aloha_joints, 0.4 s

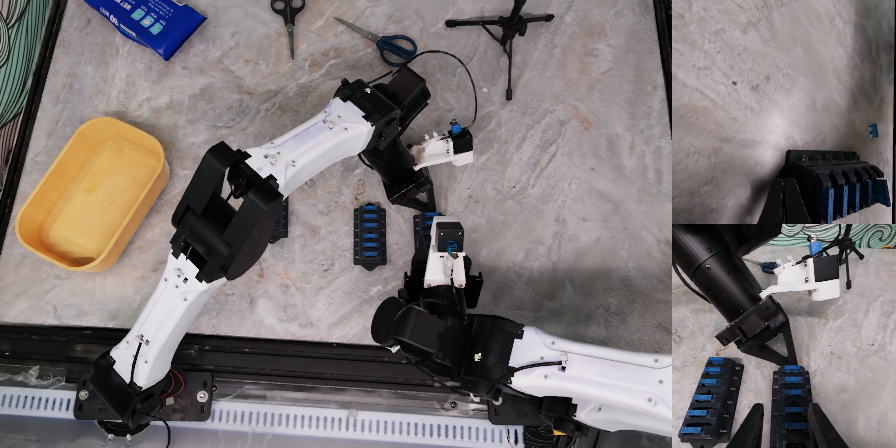R joints 72 72 26 -12 58 54, 210 -121 94, 90 0 -44, 0 -100 0, 30. L joints -42 145 119 -57 44 27, 295 -127 19, -40 -57 -72, -83 -12 55, 0. Camera -2 -5 845, 31 3 -95, 1 -100 -3
[-0.742, 2.536, 2.073, -0.987, 0.763, 0.466, 0.00, 1.249, 1.257, 0.449, -0.207, 1.010, 0.942, 0.33]

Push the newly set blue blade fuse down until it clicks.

[-0.739, 2.560, 2.049, -0.994, 0.705, 0.465, 0.00, 1.109, 1.251, 0.678, -0.672, 0.710, 1.108, 0.32]
